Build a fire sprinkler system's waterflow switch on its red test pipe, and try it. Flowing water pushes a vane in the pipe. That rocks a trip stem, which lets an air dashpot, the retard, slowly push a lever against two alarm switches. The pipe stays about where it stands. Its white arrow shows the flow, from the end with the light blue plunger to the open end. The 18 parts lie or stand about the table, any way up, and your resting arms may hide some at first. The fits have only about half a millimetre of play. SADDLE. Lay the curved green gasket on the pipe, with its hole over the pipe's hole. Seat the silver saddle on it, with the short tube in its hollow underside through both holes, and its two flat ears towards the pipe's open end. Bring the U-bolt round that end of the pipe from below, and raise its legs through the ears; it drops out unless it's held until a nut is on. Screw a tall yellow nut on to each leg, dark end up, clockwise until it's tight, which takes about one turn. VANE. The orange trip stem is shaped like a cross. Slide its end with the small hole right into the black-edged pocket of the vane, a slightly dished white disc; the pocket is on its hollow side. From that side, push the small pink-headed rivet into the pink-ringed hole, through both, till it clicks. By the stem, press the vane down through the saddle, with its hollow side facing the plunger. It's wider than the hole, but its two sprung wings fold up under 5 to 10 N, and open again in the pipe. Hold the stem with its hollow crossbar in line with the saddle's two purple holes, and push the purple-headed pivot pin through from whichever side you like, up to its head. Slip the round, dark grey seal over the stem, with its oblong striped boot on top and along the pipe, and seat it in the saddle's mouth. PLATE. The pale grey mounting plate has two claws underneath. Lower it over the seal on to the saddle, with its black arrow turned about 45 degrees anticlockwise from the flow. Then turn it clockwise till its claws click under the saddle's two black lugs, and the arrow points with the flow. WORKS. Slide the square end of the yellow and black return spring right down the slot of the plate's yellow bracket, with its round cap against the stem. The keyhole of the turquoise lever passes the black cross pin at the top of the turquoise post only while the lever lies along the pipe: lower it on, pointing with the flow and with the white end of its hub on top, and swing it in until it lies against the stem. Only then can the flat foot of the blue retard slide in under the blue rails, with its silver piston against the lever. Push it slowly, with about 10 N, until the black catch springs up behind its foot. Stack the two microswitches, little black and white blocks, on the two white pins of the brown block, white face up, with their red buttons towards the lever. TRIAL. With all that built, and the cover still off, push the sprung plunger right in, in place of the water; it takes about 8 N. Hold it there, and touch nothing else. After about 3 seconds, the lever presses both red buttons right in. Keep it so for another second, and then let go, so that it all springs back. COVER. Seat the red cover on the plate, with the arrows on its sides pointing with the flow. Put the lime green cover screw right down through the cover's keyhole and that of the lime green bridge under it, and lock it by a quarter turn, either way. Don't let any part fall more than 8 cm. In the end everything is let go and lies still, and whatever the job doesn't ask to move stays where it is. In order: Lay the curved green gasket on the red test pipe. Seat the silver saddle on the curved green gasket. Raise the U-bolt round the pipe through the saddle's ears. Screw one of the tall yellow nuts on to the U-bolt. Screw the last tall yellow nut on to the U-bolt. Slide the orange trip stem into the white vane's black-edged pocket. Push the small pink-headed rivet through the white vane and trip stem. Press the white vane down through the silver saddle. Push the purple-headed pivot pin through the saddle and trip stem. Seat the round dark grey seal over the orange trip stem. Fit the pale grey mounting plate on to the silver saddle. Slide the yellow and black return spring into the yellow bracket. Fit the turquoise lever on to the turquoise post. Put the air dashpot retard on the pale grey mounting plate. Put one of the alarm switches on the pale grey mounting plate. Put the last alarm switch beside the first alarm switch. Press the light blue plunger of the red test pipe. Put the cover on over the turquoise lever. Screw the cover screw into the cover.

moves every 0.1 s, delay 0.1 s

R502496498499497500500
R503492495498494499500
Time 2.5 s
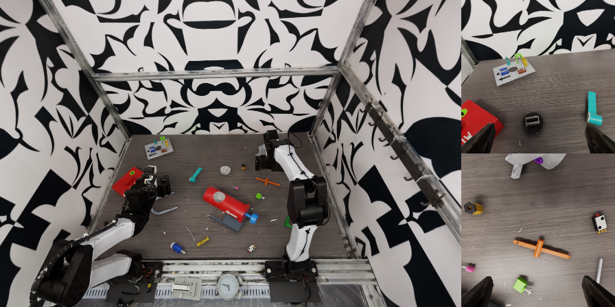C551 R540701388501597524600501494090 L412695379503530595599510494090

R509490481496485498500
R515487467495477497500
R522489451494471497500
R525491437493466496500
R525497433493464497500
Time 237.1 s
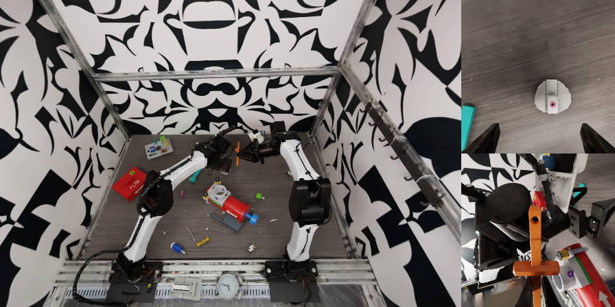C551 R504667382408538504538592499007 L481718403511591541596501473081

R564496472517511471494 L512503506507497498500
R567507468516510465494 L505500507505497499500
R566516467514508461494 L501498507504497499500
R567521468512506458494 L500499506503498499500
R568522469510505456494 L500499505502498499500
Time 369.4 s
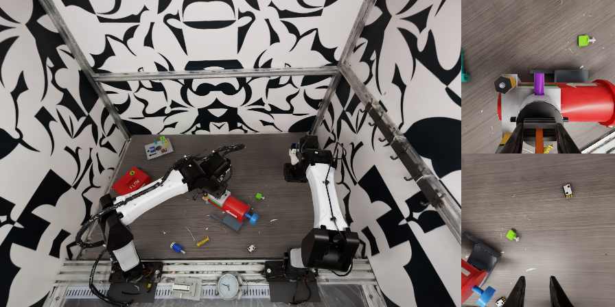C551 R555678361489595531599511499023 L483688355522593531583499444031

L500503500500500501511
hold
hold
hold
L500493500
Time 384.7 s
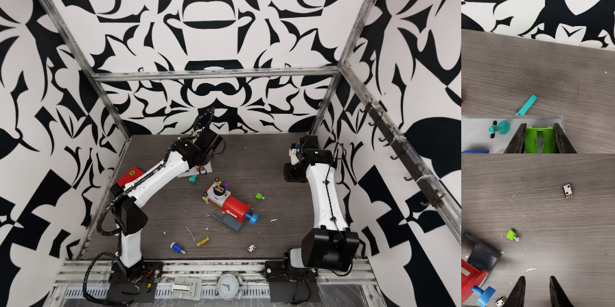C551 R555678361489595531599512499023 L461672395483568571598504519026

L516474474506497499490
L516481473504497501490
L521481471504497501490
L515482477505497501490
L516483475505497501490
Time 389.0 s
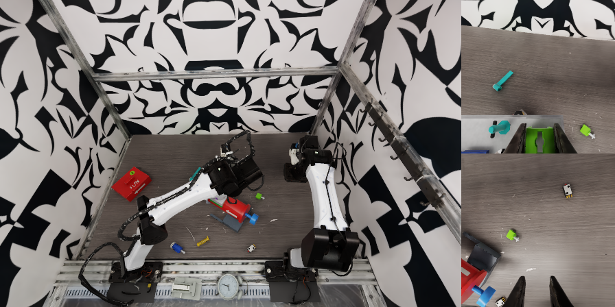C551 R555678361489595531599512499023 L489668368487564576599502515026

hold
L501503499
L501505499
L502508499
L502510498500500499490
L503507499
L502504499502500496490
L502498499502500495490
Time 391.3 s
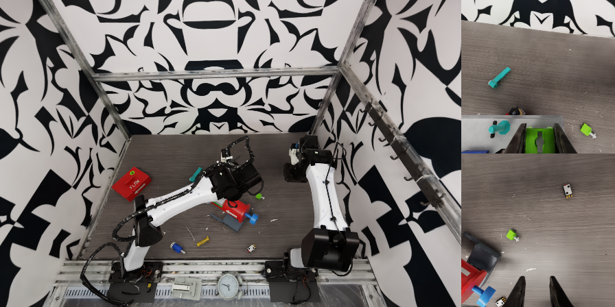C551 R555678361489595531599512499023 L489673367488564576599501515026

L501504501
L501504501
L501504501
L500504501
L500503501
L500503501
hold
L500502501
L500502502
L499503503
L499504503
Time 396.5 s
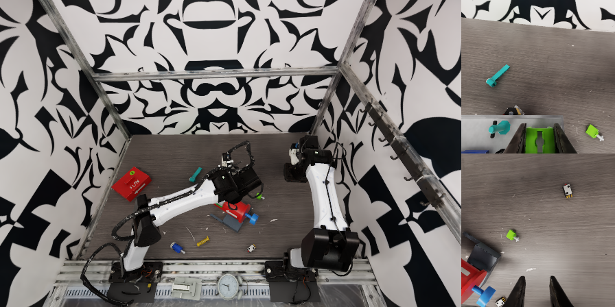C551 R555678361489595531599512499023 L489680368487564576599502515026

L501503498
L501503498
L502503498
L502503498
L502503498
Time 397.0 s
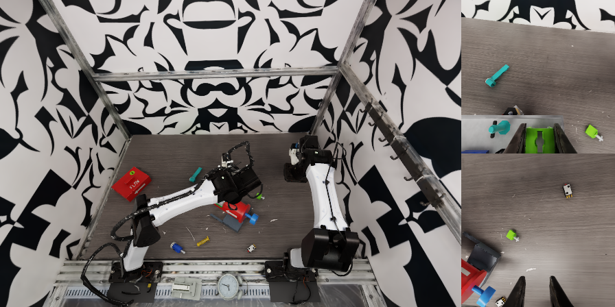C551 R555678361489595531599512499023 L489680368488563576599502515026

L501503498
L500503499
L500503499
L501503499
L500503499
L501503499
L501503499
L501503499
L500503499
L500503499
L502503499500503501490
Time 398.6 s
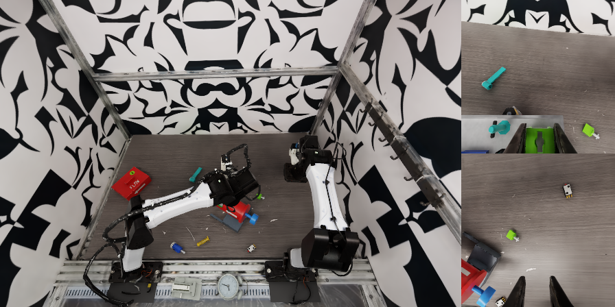C551 R555678361489595531599512499023 L490679367494561579600499509026

L509505498497518502490
L509505497497518503490
L509505496497519503490
L509505495497519503490
L509505495497519502490
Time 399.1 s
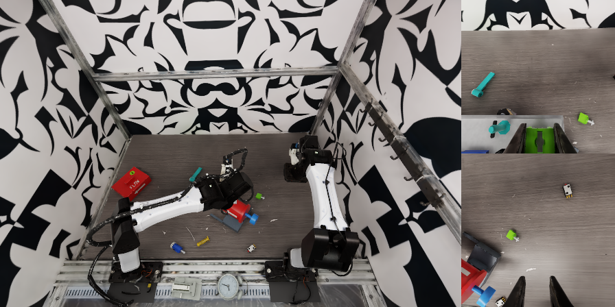C551 R555678361489595531599512499023 L492679365507560579600499491026

L508505495497520502490
L508505494497520502490
L508505494497520503490
L508505494498519503490
L507504494498519502490
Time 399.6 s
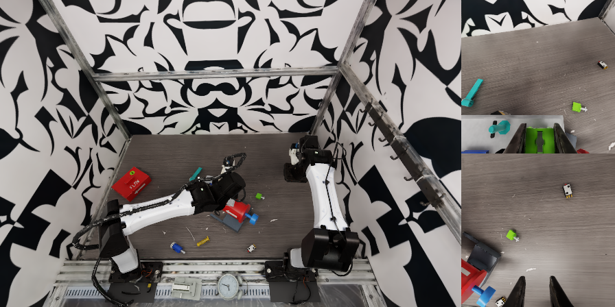C551 R555678361489595531599512499023 L494679363522561576596500473026

L506504495498517502490
L505504496498515502490
L505504496498513502490
L505504496498513502490
L505504496499513502490
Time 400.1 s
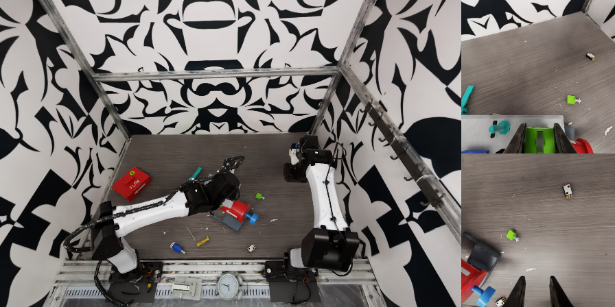C551 R555678361489595531599512499023 L496679361531561573592500460026

L504504496499513502490
L504503496499513502490
L504503496499513502490
L504503496499512502490
L504503496499512501490
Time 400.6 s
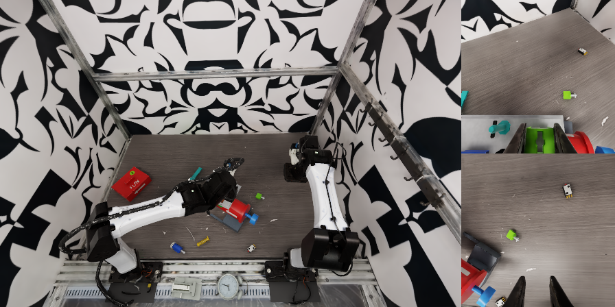C551 R555678361489595531599512499023 L497679360538562569587500451026

L503503497499510501490
L503503498499508501490
L502503499499506501490
L502503500499505501490
L502503500499505501490
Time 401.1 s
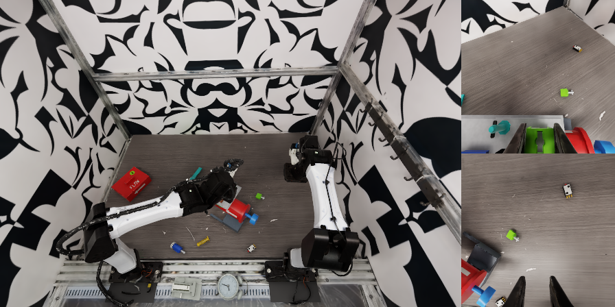C551 R555678361489595531599512499023 L497679359542562567584501447026

L502503500499504501490
L501502500
L501502501
L501502501
L501502501
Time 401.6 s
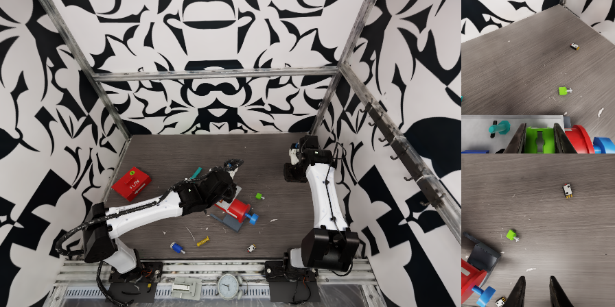C551 R555678361489595531599512499023 L497680359543563565583501444026

L501502501
L501502501
L501502501
L501502500
hold
L501502500
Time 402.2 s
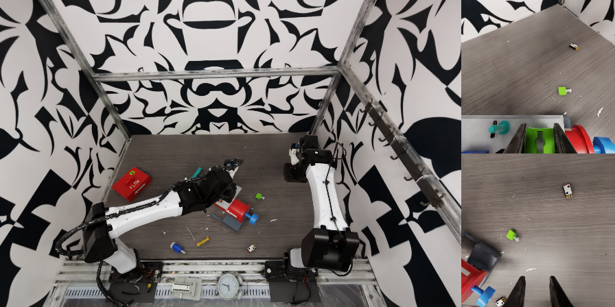C551 R555678361489595531599512499023 L498680359544563564582500443026

L501502500500500500514
L501502500500500500512
L501502500500500500511
L500496502
L499490502503497498500
L499490502503497498500
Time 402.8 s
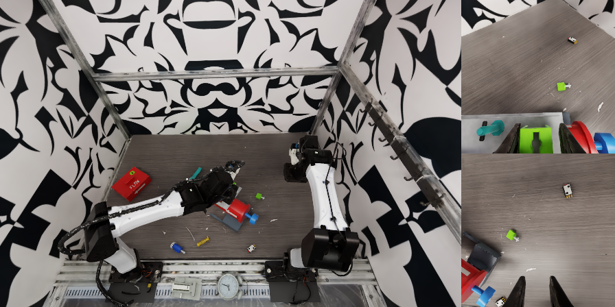C551 R555678361489595531599512499023 L498683358545565561581501441037

L498484500502497498500
L498479498502498498500
R499494500 L495467494502498498500
R498488499501498499500 L493455490502498497500
R487472496504491497500 L490446491501498497500
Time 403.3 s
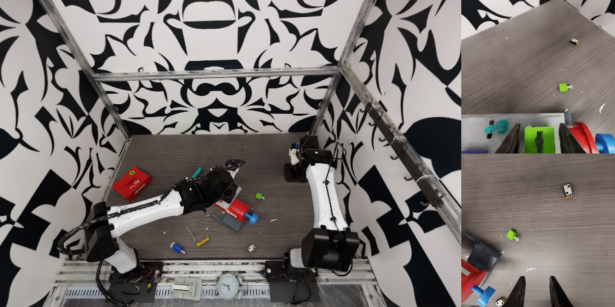C551 R555678361489595531599512499023 L498680358543565563581502442037

R477460494506485495500 L486440495501498497500
R463453486509474493500 L481448506500498499500
R456453478510468491500 L476461513499498503500
R453459470511463489500 L471483528494497510500
R452463467512461488500 L472499539489497516500
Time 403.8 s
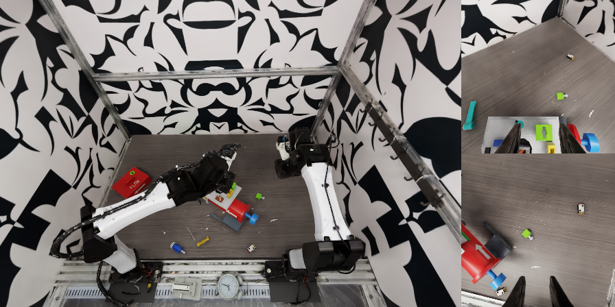C551 R542663359485592537596505526023 L494661361544562565583501444037

R454471467513460489504 L472522544484498521500
R456477468513459489500 L468542542479499524500
R456484470513459490505 L460554533475500523505
R455487472513459490500 L457552527475500520505
R452493473512458491500 L454550520475500516500
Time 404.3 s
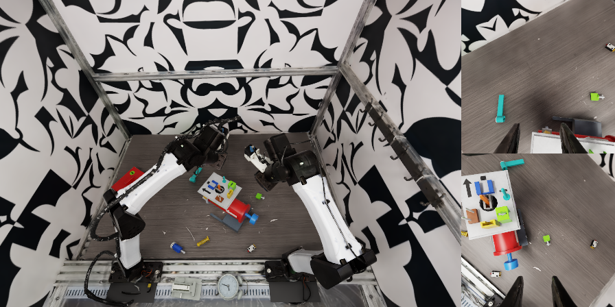C551 R520654347473588538567489573028 L482668383523579556587509451041

R450498475512458492500 L454548516475500513500
R447507476511459493500 L454550511475500510500
R443516478509460493500 L455552509476500507500
R443529480506463492505 L456554505477500505500
R443536483504465492505 L459554504479499502500
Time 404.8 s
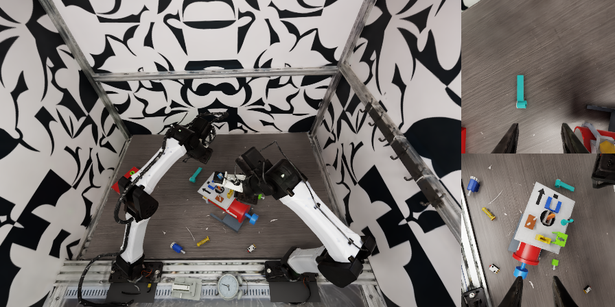C551 R499657335462588528517477596029 L462687394508594534588509454042

R446542484502469493500 L464558503481500501500
R448544483500472494500 L469561504484501500500
R452548481498475495500 L480560508490502499500
R455551479496477495500 L488557510494503498500
R461556479495480495500 L497544509498503498500
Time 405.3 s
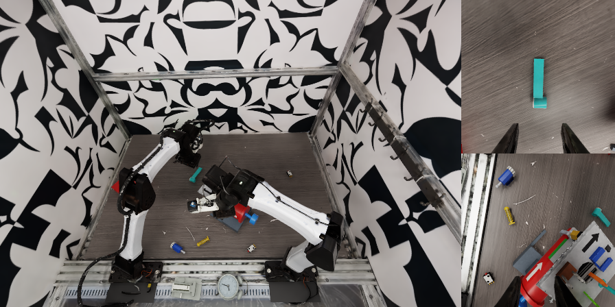C551 R479675327467593512477480595033 L445709397504599515590503456042

R464559479494482495500 L502532507499502497500
R470563479492484495500 L504518504500502497500
R474564480491486495500 L504510502
R480562481491489495500 L502507499
R485558483492492496500 L501506496497501499500
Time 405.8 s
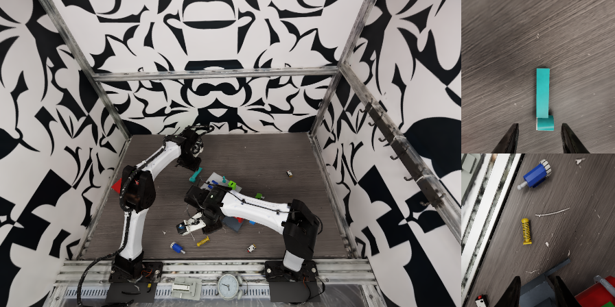C551 R469701320477597497457493590033 L445718400506598517589502454042

R489544486494494498500 L500506495496500499500
R492531490495496499500 L500507494496500500500
R494516493497497501500 L499506494496500500500
R496508494497498501500 L499506495496500500500
R499506493497498500500 L499504495
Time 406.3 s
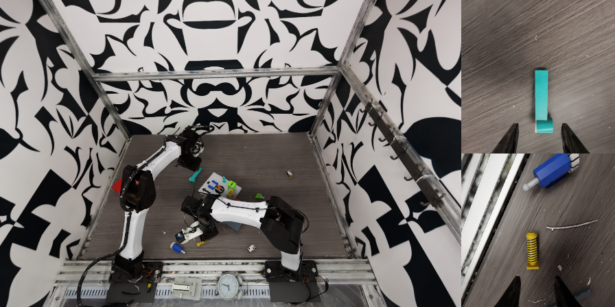C551 R465714317481598492453498588033 L446719400507598516589501454042

R500505493497498500500 L499502497
R501505493497498499500
R502506493497498499500
R502505494497498499500 L500498501
R502505495 L500498501
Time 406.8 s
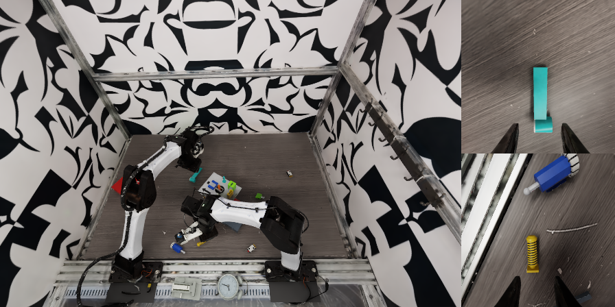C551 R465715316480597490452499588033 L446720399507599514589500454042

R501503497 L500498501
L501498502
L501498501
L501498501
L500498502
L500498501
R499506500501500499500 L500498501
R498513499501500498500 L500498501
R497519499
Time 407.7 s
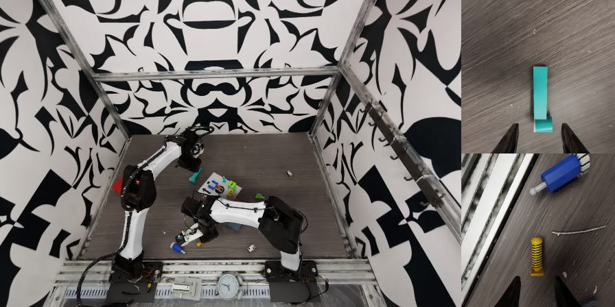C551 R465717315481597488451501587033 L446720399507599514589500454042

R496521500502501498500
R496516503
R494512504503502500500
R495510505503502500500
R496510505503502500500
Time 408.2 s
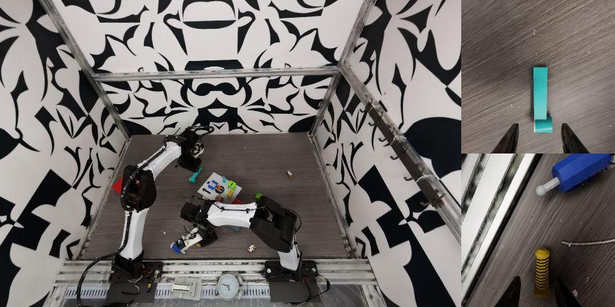C551 R464724313484598487449503586033 L446720399507599514589500454042

R498508505503503500500
R498508505503503500500
R498508505503503500500
R497509505502503500500
R498507505502503499500
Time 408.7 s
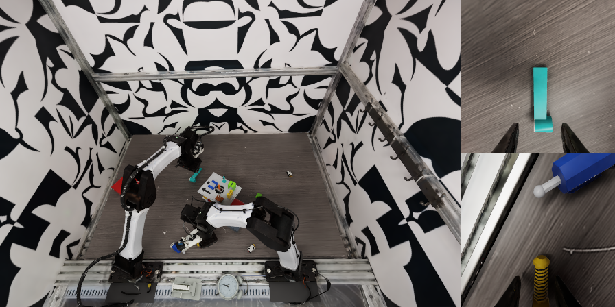C551 R464727313483598487449503586033 L446720399507599514589500454042

R498504505502502499500
R498501505502502500500
R498499505503502500500
R498499505503502500500
R498499505503502500500
R498499505503502500468
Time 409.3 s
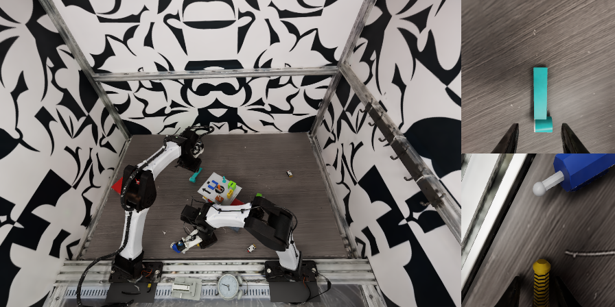C551 R464728313484598487449503586033 L446720399507599514589500454042

R498499505502502500468
R499499503502502500487
R499499502501501500488
R499499502501501501488
R499499502500501501488
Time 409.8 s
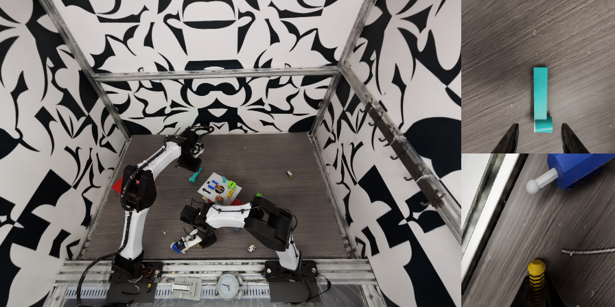C551 R464728314484598489451502587013 L446720399507599514589500454042

R499499502
hold
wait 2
R501492499
R501486499
R502468500
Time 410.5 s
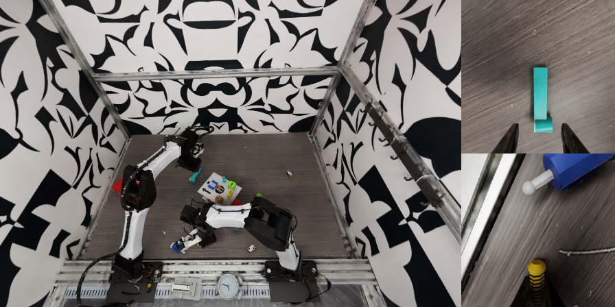C551 R463728314484598490451501587013 L446720399507599514589500454042

R502449503
R504428508501501502490
R510418511501503502490
R520418516499511500490
R529424518498518498490
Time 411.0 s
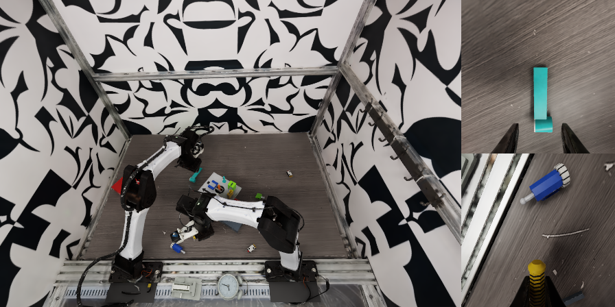C551 R462709318480598491454498589013 L446720399507599514589500454042

R535430521497527496490
R538432523496533496490
R540435528496539497490
R541438531497543498490
R543447532497546498490
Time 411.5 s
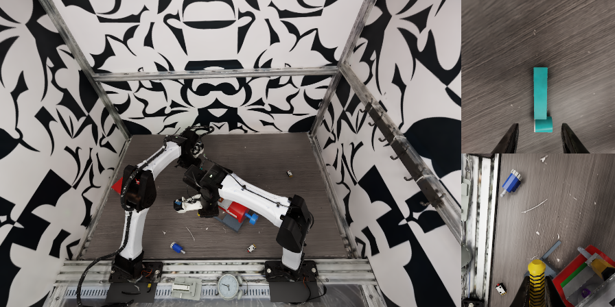C551 R471682330477597498489500599013 L446720399507599514589500454042

R543453532497547498490
R542467532497546498490
R539478532497544499490
R532503527497531498490
R525519522498519498490
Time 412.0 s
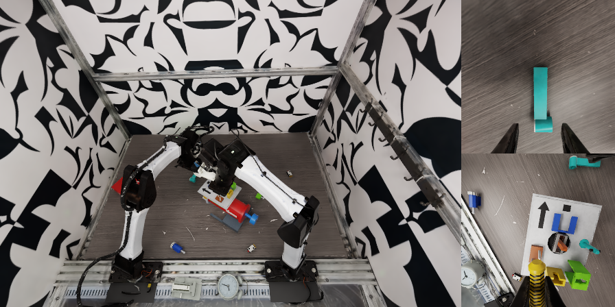C551 R485668345479597509544502590013 L446720399507599514589500454042

R515525513499509499490
R506520508501504501490
R499504506505501504490
R498493505506500505490
R499492504505500504490
